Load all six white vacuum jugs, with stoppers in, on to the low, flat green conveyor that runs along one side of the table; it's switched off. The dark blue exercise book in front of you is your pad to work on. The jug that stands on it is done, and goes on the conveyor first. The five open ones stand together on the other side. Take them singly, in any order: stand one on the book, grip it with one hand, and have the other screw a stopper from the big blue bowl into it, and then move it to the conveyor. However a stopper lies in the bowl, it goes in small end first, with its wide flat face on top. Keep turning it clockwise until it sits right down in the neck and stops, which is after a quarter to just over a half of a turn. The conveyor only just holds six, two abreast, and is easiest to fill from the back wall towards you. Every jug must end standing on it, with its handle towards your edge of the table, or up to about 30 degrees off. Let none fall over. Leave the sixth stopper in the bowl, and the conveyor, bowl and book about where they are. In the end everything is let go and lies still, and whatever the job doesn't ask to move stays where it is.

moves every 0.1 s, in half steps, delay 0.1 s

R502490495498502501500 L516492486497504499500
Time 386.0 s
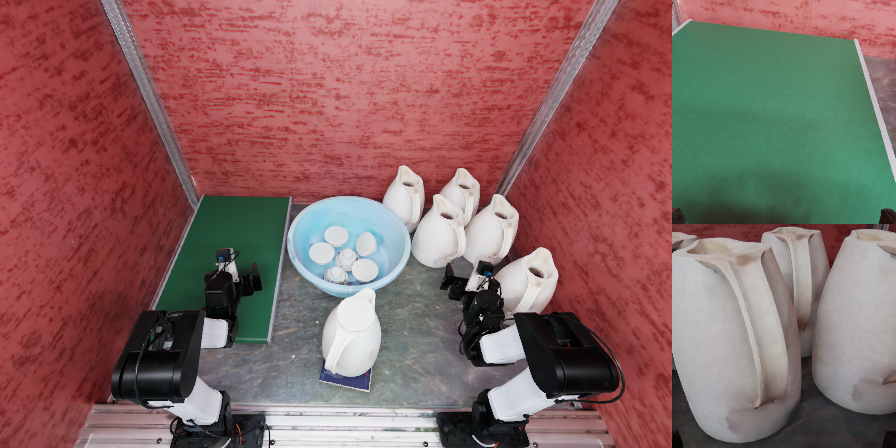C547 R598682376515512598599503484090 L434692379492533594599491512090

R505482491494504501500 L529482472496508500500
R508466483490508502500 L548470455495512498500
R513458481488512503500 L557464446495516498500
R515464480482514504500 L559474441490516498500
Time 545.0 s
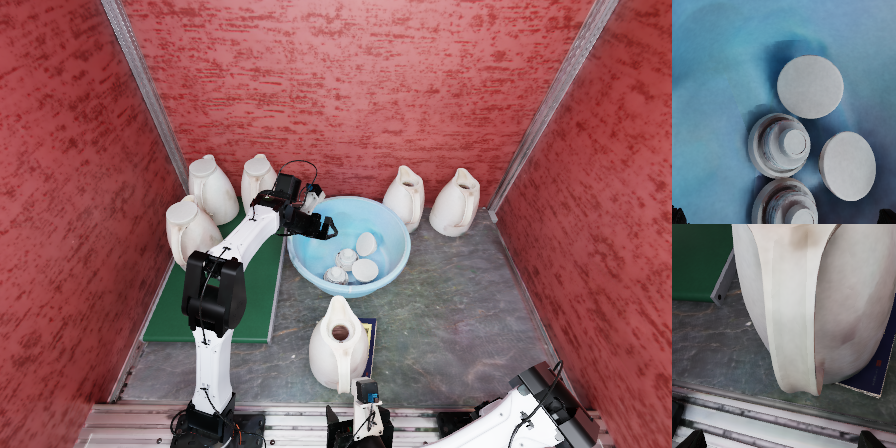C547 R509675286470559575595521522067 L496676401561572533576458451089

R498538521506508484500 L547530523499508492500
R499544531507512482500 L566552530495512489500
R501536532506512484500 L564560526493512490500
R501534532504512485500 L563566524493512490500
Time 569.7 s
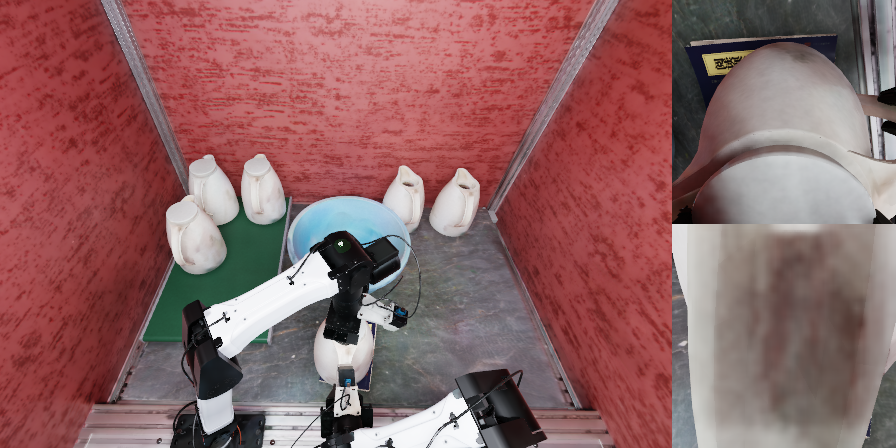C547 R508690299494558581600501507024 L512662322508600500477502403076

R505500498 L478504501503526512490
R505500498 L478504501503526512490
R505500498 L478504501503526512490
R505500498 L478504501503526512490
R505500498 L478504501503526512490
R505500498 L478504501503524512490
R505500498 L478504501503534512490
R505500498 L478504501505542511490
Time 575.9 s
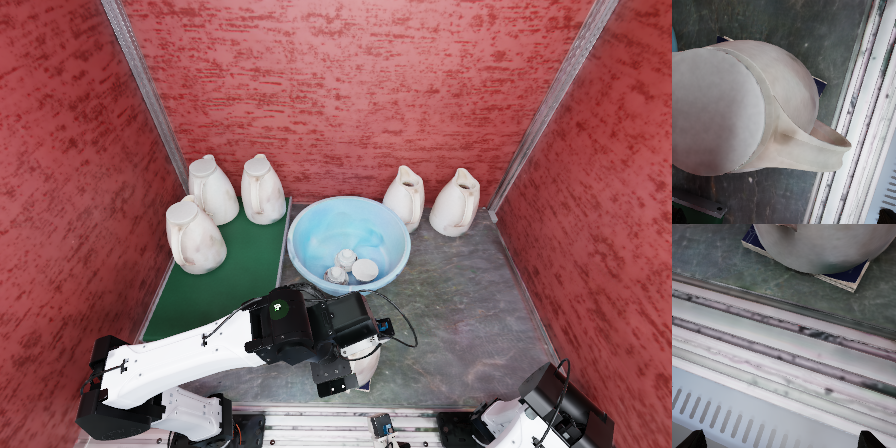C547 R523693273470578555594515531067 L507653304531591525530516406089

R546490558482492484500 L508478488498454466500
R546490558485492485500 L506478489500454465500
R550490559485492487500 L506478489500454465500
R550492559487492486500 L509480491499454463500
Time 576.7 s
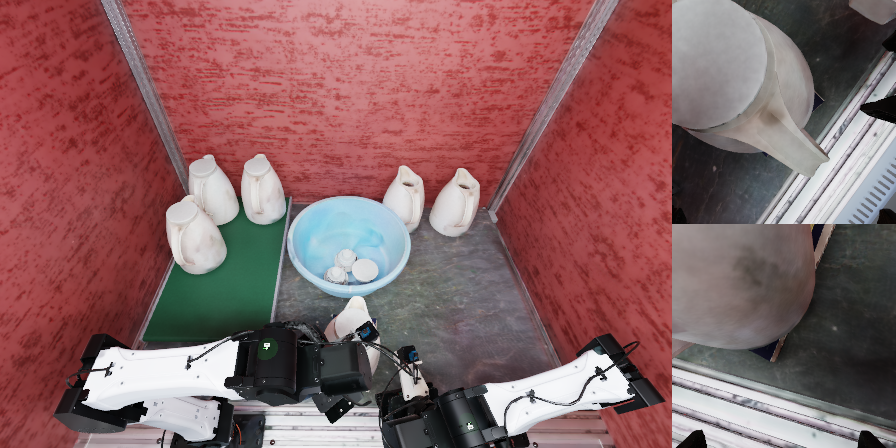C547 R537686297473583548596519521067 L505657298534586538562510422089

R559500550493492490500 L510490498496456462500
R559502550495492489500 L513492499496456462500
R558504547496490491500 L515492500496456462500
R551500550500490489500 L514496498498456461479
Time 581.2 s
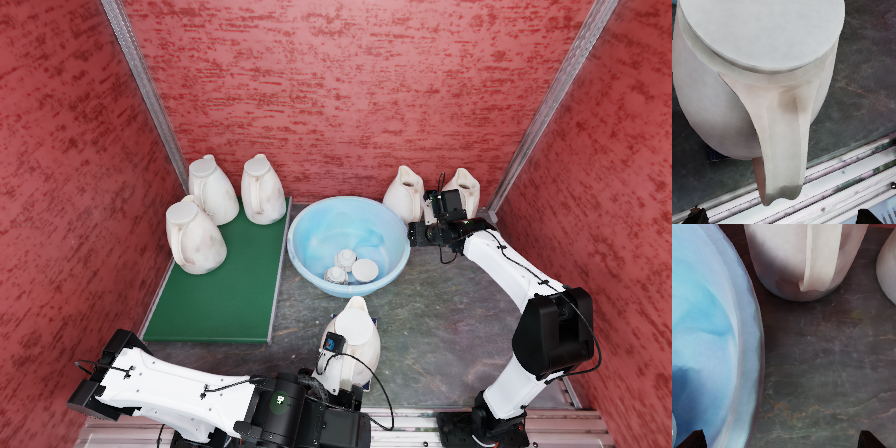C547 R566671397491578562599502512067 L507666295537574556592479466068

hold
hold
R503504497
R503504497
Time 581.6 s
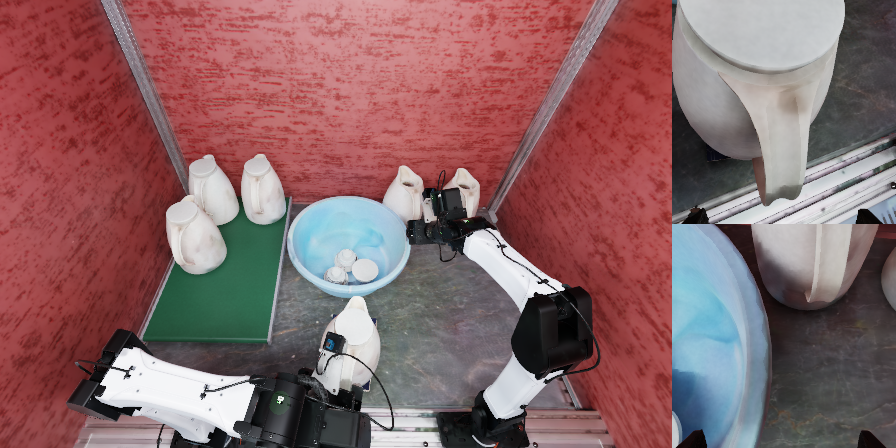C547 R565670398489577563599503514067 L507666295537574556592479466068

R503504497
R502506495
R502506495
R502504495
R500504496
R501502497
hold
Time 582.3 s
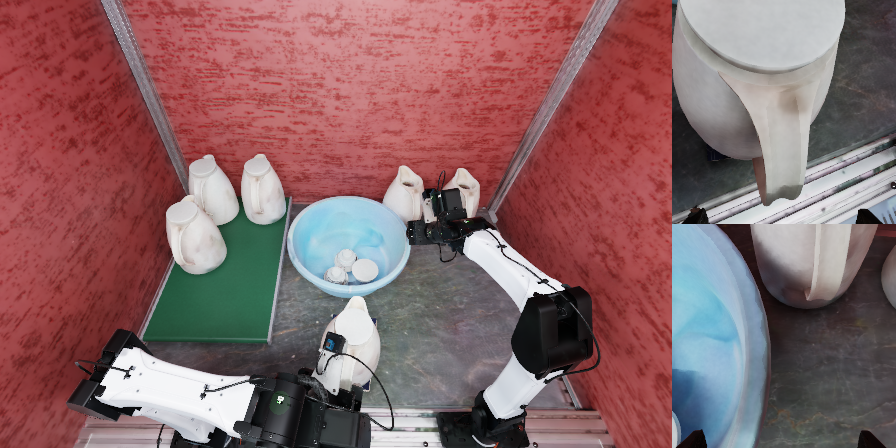C547 R565670397489577563599503514067 L507666295537574556592479466068

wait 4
R504498518 L506508504500498504500
R507498536502498499500 L510518509501494508500
R511496565 L515532515502490514500
R512496587 L517544523502486519500
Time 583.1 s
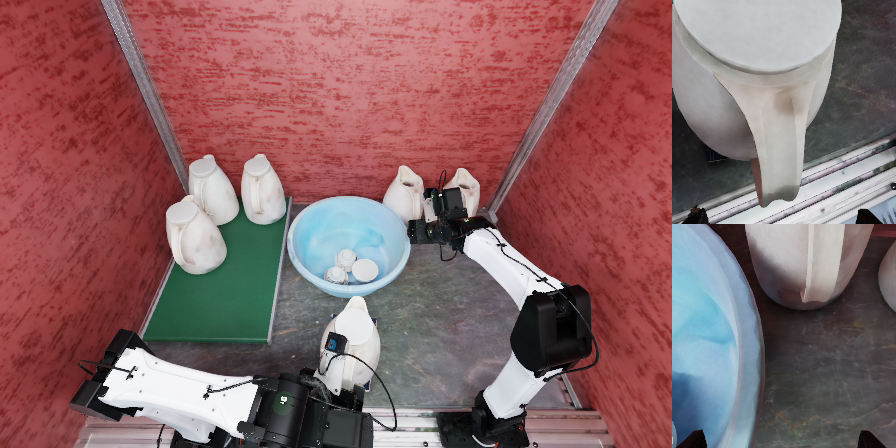C547 R567670401490577563599503512067 L509667296534575557593482467068

R511496589503494497500 L514544527502484519500
R510498577501494497500 L511536524502486514500
R507500560501494497500 L507530521500488511500
R502500549499494498500 L504524518500490509500
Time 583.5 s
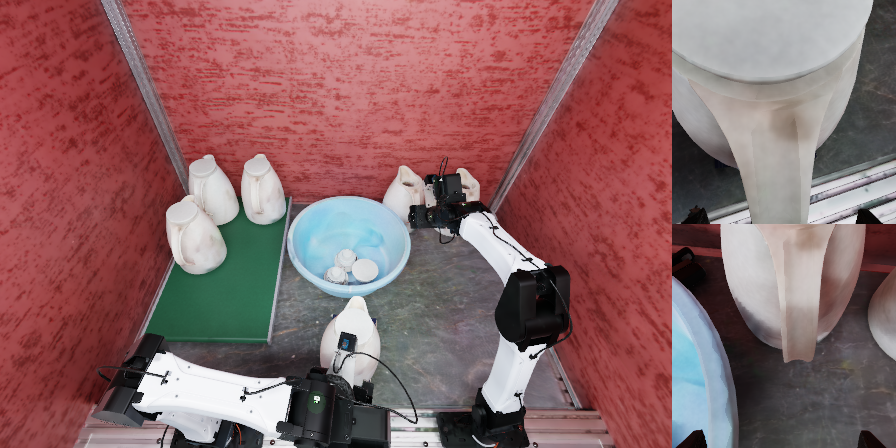C547 R569669415490575566599502513067 L511673299524577560596491473068

R501502541499494498500 L505522515501490508500
R500504535497494499500 L505520511501492506500
R502508523497494497500 L501516508501494506500
R502508519497496497500 L500516511501494506500
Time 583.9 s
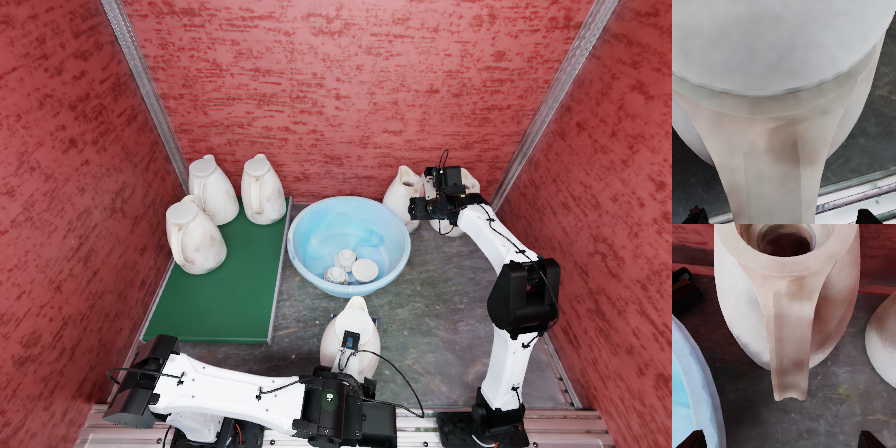C547 R570668421489574567599502514067 L511676301519577560597494476068

R499508518 L501516513501494506500
R498506521 L500520515501492508500
R499506522 L500522515501492508500
R500508515497496499500 L500518511501494506500
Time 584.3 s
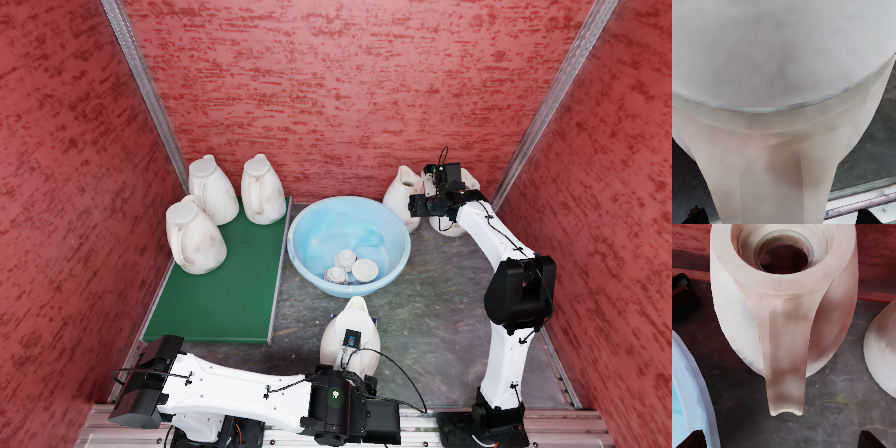C547 R570668423489574567599502514067 L512677302516578561598497479068

R500510511 L500516509501496506500
R500510504 L500514511500496504500
R498510505 L500512509500496504500
R498510505 L501512506
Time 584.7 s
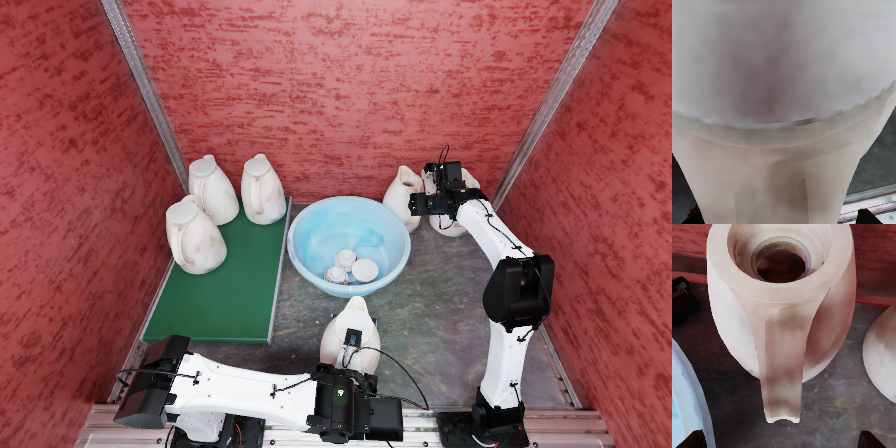C547 R570668424488574567599502515067 L511678303514578561598498480068

R498510505 L502510504
R497510503 L502510504
R499506503 L501510502
L501508502
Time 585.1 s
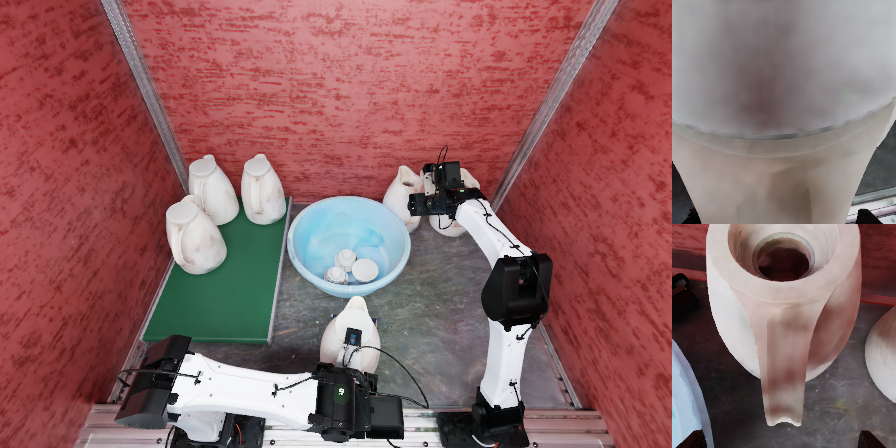C547 R570670424488575566599502516067 L511678303513578561598499480068

L501508502501498502460
L501504502501498502460
L501502502500498500460
L501500502500498500470
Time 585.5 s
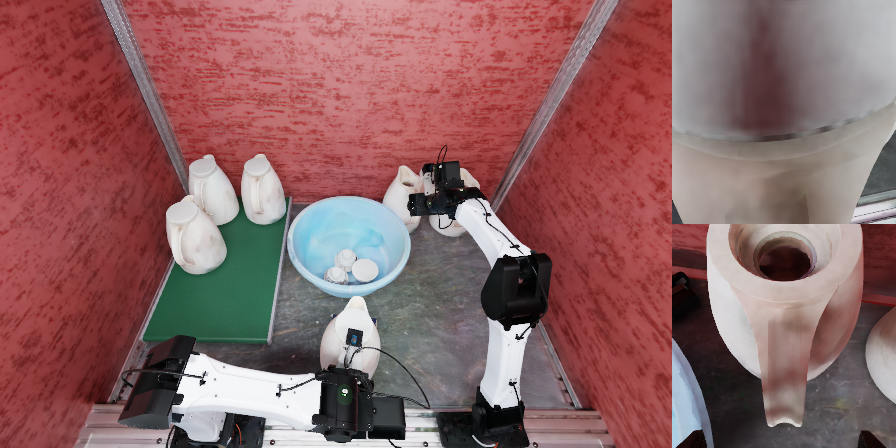C547 R570669425488575566599502516067 L512680304512578561598499481024

L498500501500500500476
L498498501501500502476
L496500502501500502476
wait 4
R498510505 L503482507505500498490
R499518512498500501500 L506464513510500493490
R496530521496500500500 L507434510512500492490
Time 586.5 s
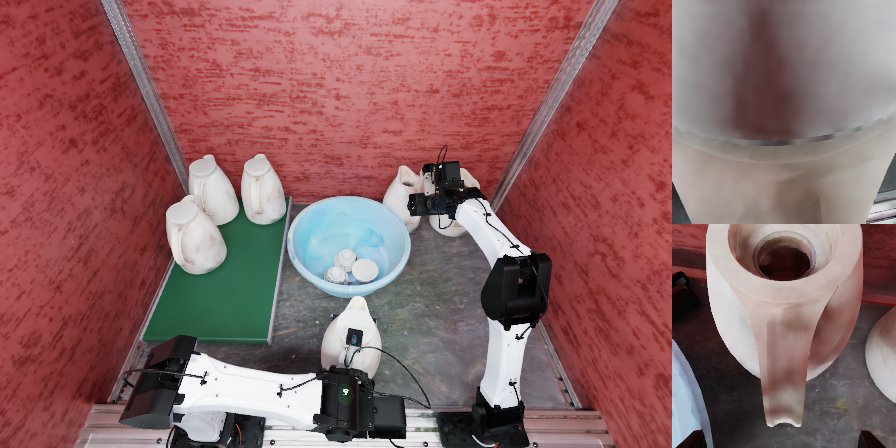C547 R570670425488575565599502516067 L512679304512578561598499482024

R496538530 L506406508514500492490
R495538528 L506392508516498491490
R495540528496502500500 L489392509516498493490
R495536533 L470400511516496497490
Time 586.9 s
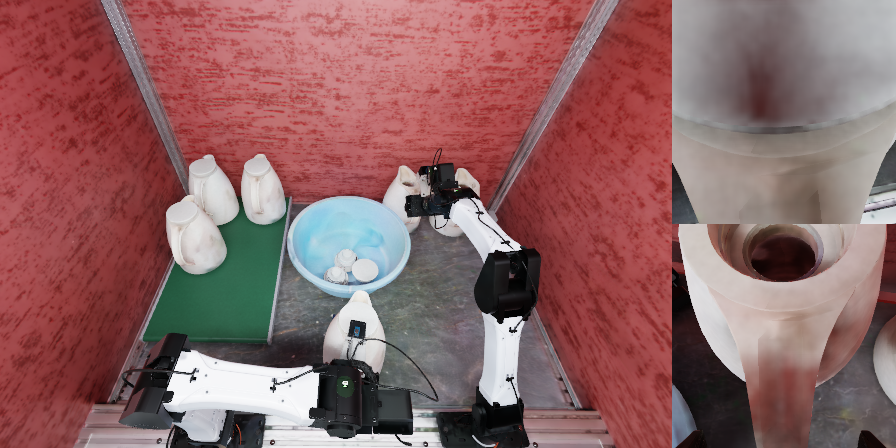C547 R569677429488577563599502516067 L513667303514578561598496482024

R496528530 L443414523518494501490
R496524521 L424422536519492498490
R497518517 L415426544520490496490
R498508514 L407432552521488493490
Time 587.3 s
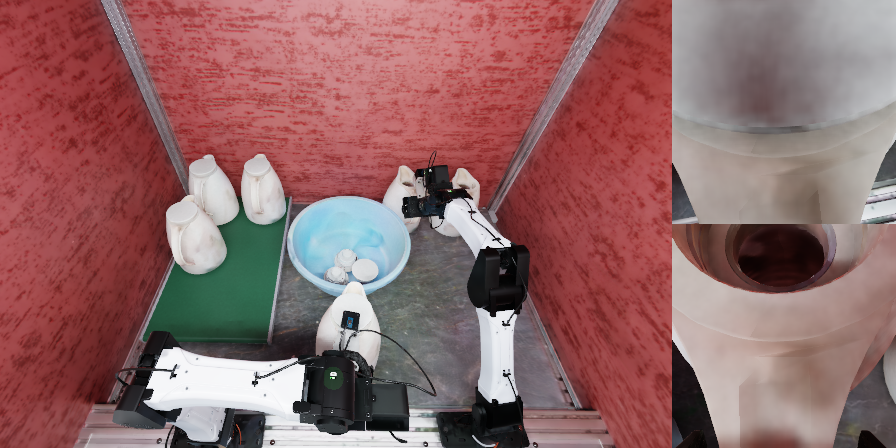C547 R569682433488578562599502516067 L506659305512578562599497484024

R497504512 L404444554523486497490
R497502512 L405458553523488498490
R499500512 L406468550521488502490
R499500507 L406474550519488503490
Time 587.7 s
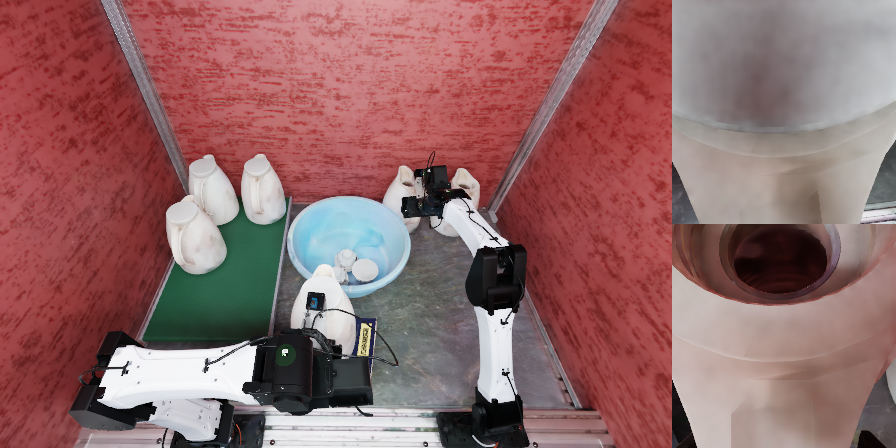C547 R569683434488578562599502516067 L492654310509576564600495492024

R499498507 L406474550518490501490
R499498507 L410476553516490502490
R499498507 L412476554516488502490
R498500505 L422480552514490502490
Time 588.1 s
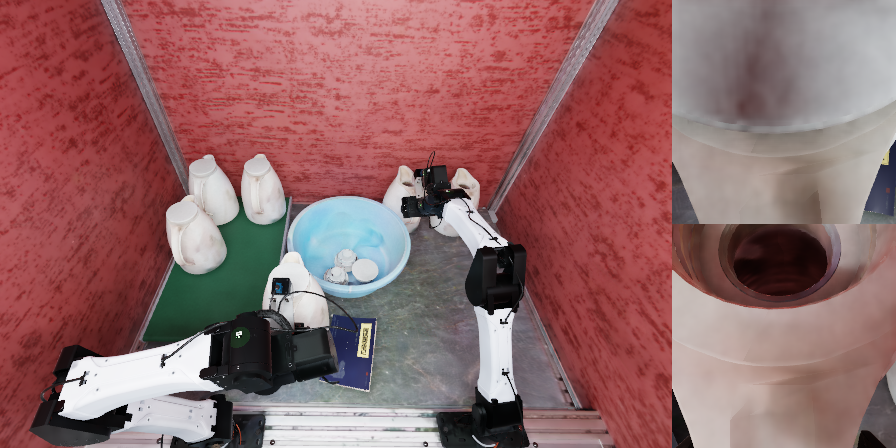C547 R569683434488577562599502516067 L476651318503575566600494502024

R497500503 L431480552513492501490
L440476557513494499490
L465476549512498497490
R497504499498500501460 L473472553514500496490
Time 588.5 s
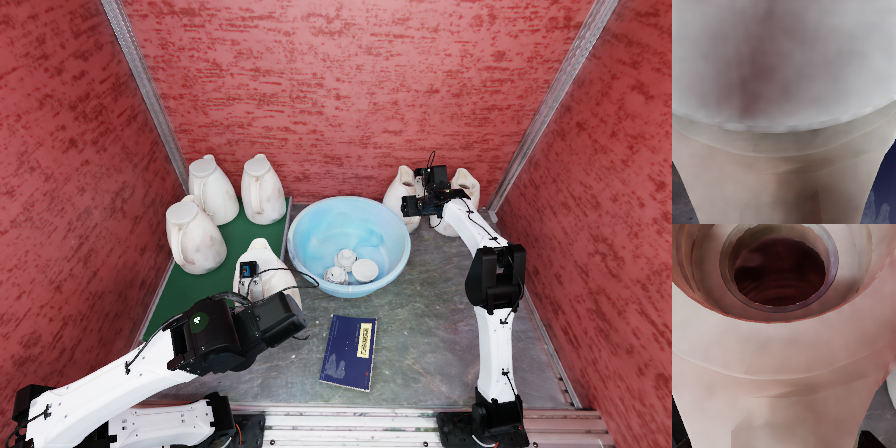C547 R569682435488576563599502516067 L462650325493574567599496514024

R499504498498500501460 L477470563515502495490
R499504498497500499460 L489470553515504494490
R499502498497500499471 L486464561520504496490
R499500498498500501476 L487460569520508496490
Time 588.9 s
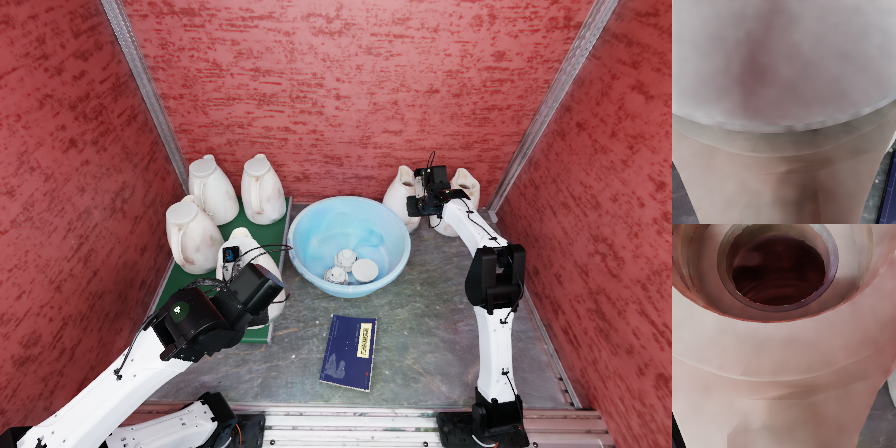C547 R569683435488577563599502516024 L456649331489575565598499517024

R501500497498500501476 L493460564520506491490
R501500497498500501476 L489458575524506494490
L493454584525510493490
L494452586526510490490
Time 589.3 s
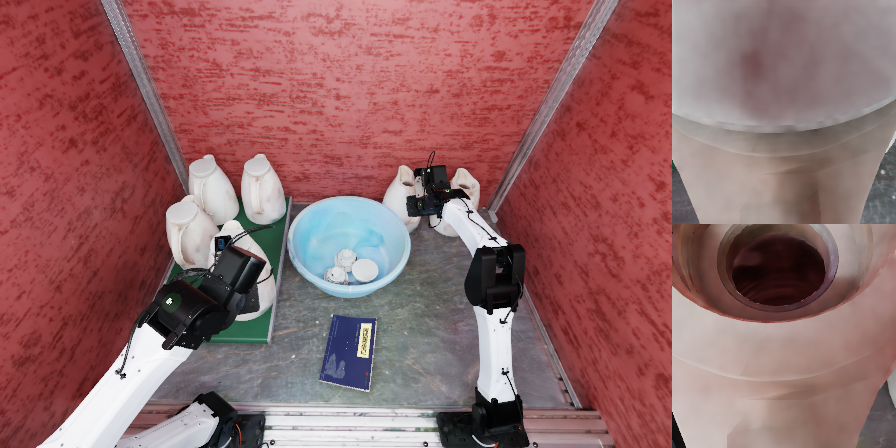C547 R568683435488577563599502516024 L449649338486576563598500521024

L489446594530510493490
L492440600532516494490
L490434610534516494490
L491436618532518494490
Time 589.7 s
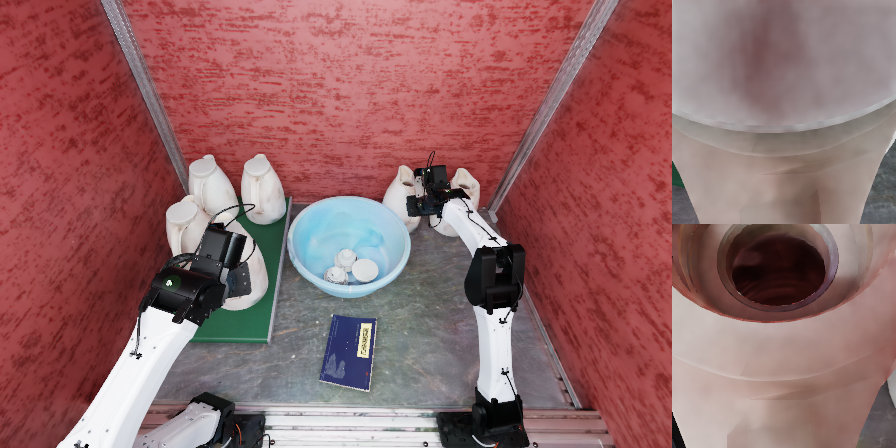C547 R569683435488577563599502515024 L442651347485578560597501523024

L498440623531524495490
L503444619529526496490
L512452620527528497490
L519458621526530495490
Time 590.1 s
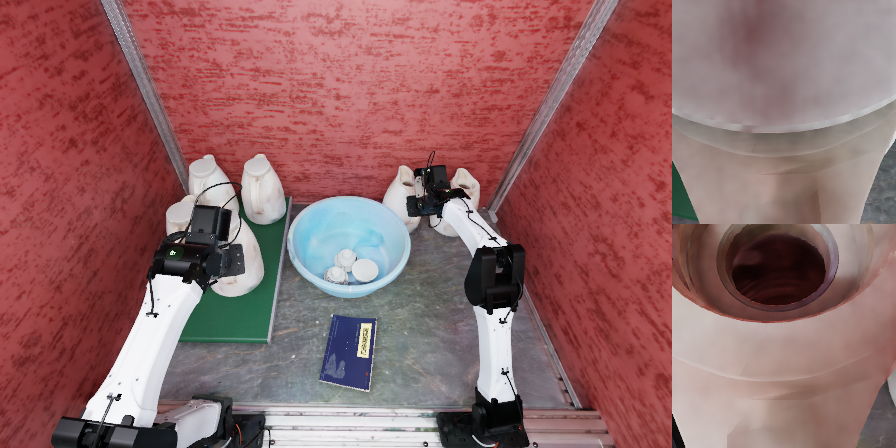C547 R569683435488577563599502515024 L438654359488582557598502518024

L524458618526530495490
L524456612528526494490
L522452600531524495490
L522448589531522495490
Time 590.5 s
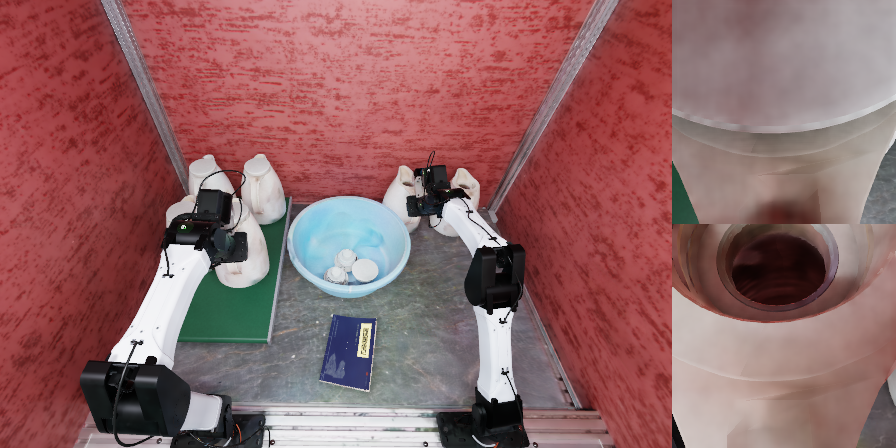C547 R569683435488577563599502515024 L439659370494585552600501509024

L519446581531518495490
L519444577531516495490
L518444571533514496490
L516440561533512496490
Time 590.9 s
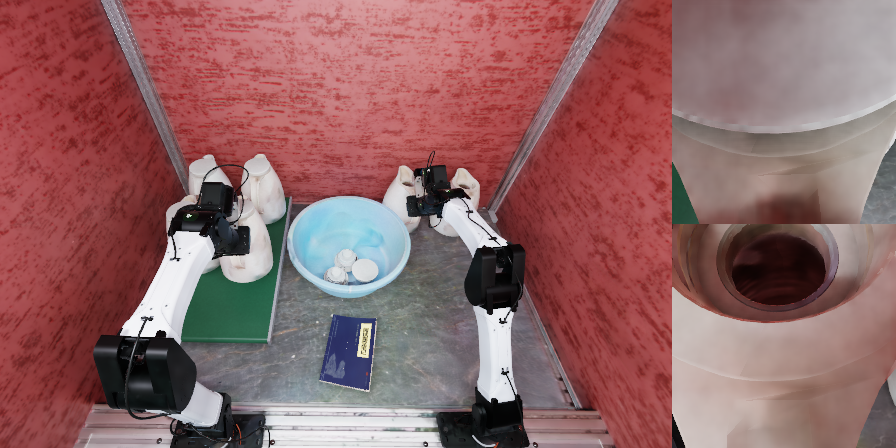C547 R569683435488577563599502515024 L440661375497586551600500505024

L515440559533512496490
L514440562533512496490
L513444564532512494490
L513446564531512495490
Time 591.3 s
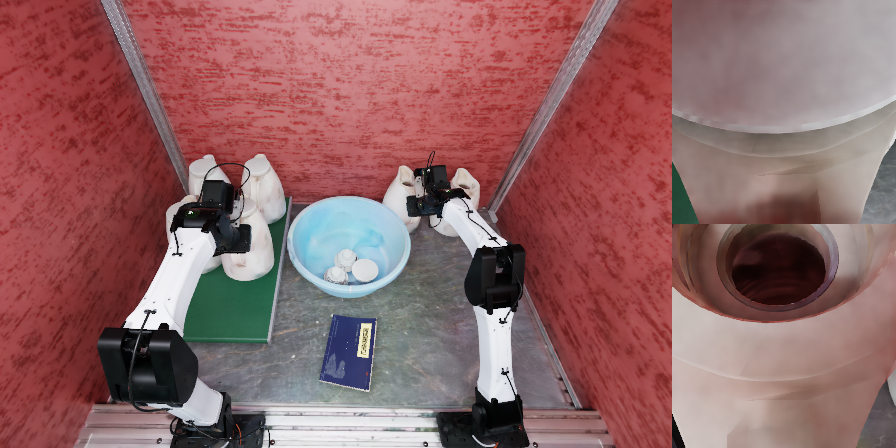C547 R569683435488577563599502515024 L440662377498587550600501503024

L513444560531510495490
L514440555533510496490
L516438550533508496490
L515436548533508496490
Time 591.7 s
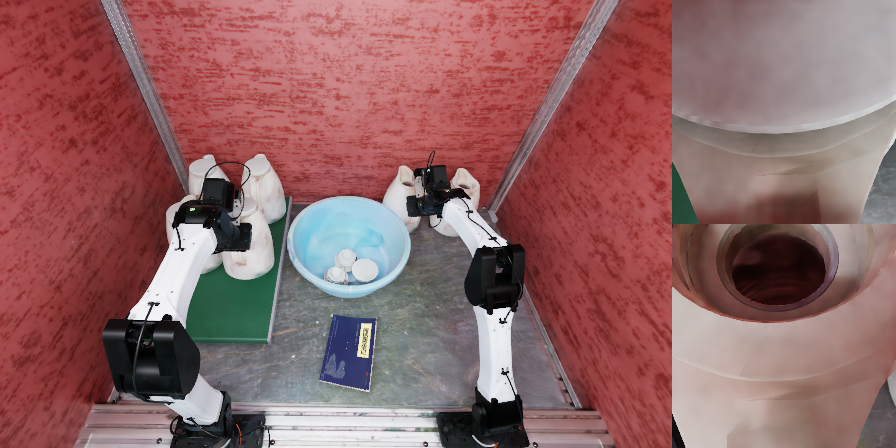C547 R569683435488577563599502515024 L440663379499587549600501502024

L515436548533508496490
L515436548534508494490
L514440546532506494490
L511450539527506497490
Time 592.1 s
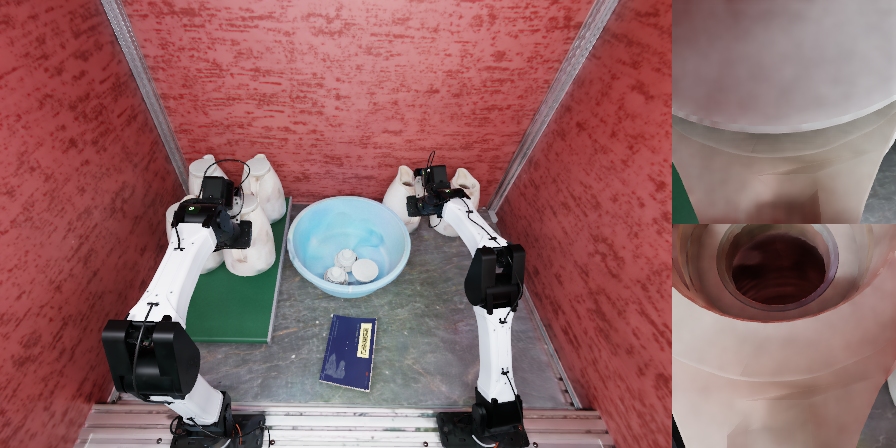C547 R569683435488577563599502515024 L441660381501585553600499500024

L506460528522504499490
L503470521517502499490
L501480513513500499490
L501484506509500500490
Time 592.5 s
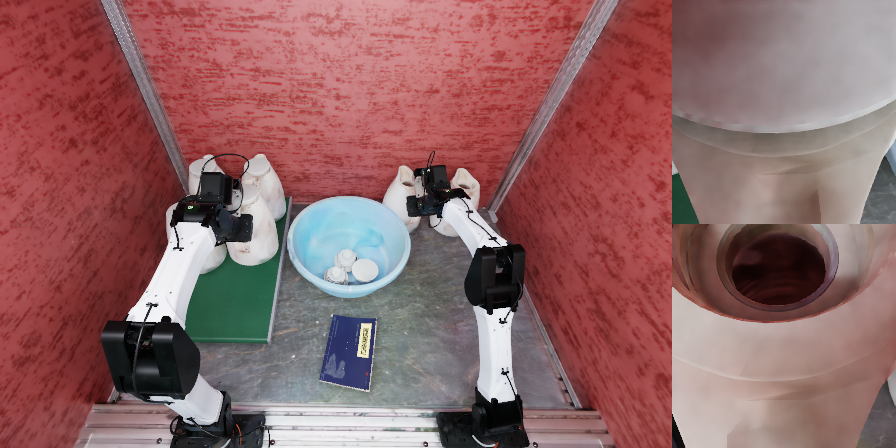C547 R569683435488577563599502515024 L442656385503580560600498498024

L500490500
hold
L498506496
L498510496
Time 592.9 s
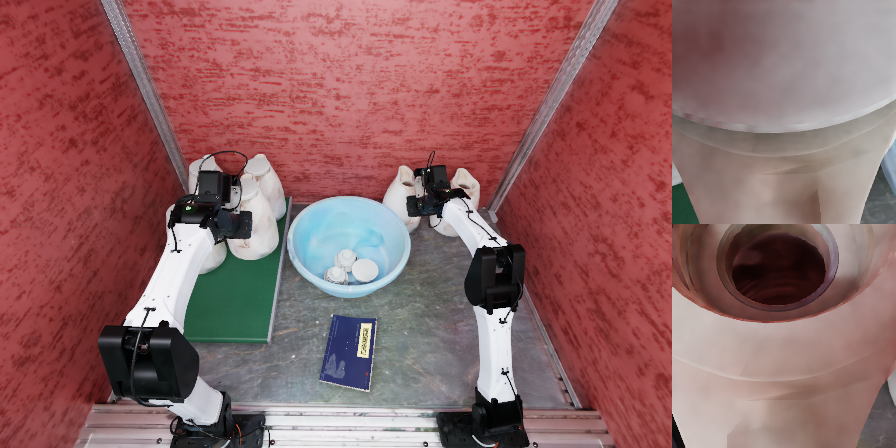C547 R569683435488577563599502515024 L442654385503578563600498498024

L498512496
L499512498
L499512498
L501510497
L499506498
L500504500
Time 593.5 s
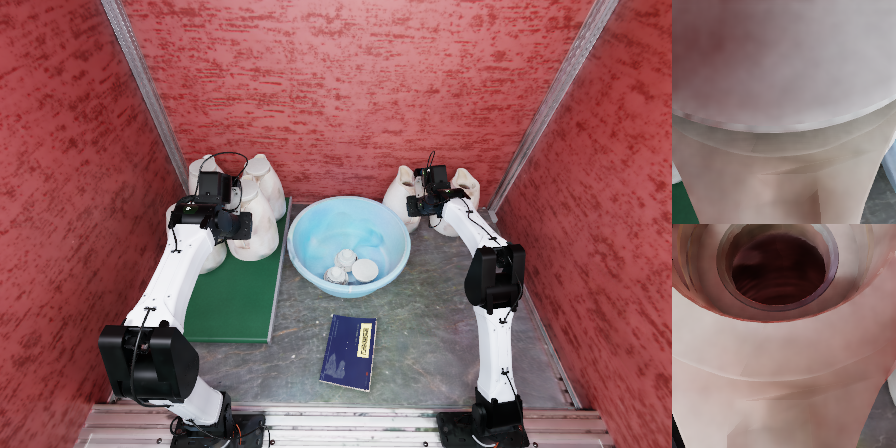C547 R569683435488577563599502515024 L442655385503578562600498498024

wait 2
R498482505504500500490 L499512503
R498466510509500500490 L497520503502500499490
R497436519518500501490 L494532507504500500490
R495408528525498502490 L493534510507500501490
R494386536534498502490 L490526513512498501490
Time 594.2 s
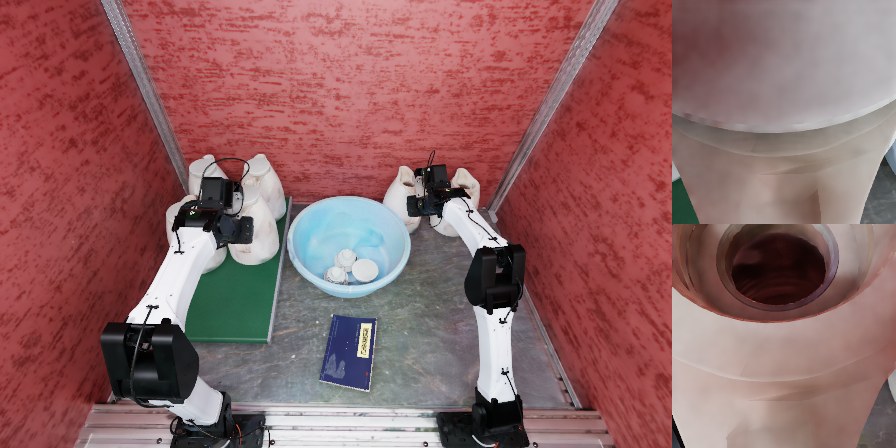C547 R569682434488578561599503515024 L442662384503580560600499497024

R497360537537498503490 L489518520514498502490
R500342535537498503490 L488514523516498502490
R502354534536498502490 L489500520515498500490
R502364530534498502490 L488500518513498501490
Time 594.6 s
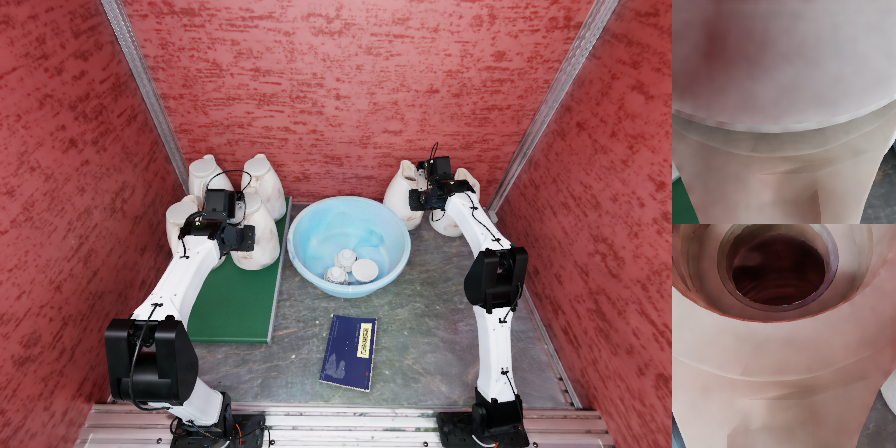C547 R569670435488576564599503515024 L441668386502578562600499498024

R505374522532500503490 L489502516513498501490
R509368516534500502490 L489508516513498501490
R510356517539500504490 L490514513512500501490
R511342519545502504490 L490512513509500500490
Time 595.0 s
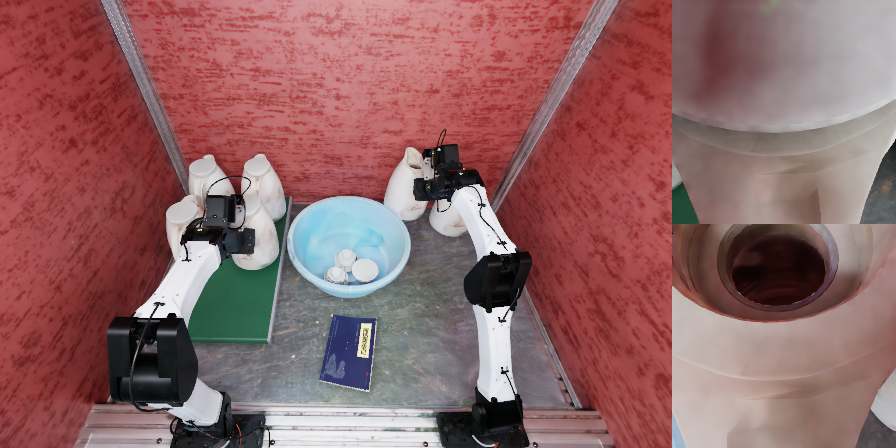C547 R570662434488574566599503514024 L440672387502577564600500498024

R507354521544502505490 L493498514509500500490
R506340519549502507490 L493498514509498500490
R502358519545500504490 L495494513509498500490
R506342515548502505490 L494504511506498499490
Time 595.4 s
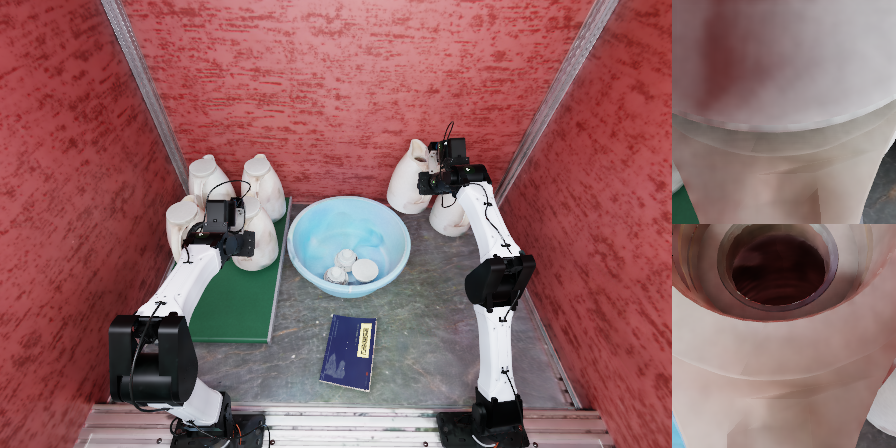C547 R571657434489572568599504512024 L440673388501575566600500498024

R504342514548500505490 L495502509
R503346516550500504490 L495500509
R502334510553502505490 L494502507
R500344509550502504490 L494502507
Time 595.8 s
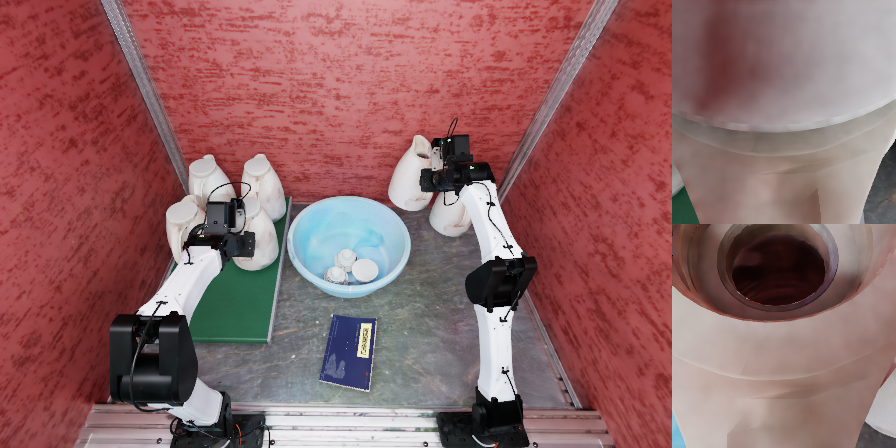C547 R572653433489571570599505511024 L440674388501574567600500498024

R500340509550500504490 L494502505
R498344510550500504490 L494500507
R499348512549498502490 L494498507
R499350512549498502490 L494498507
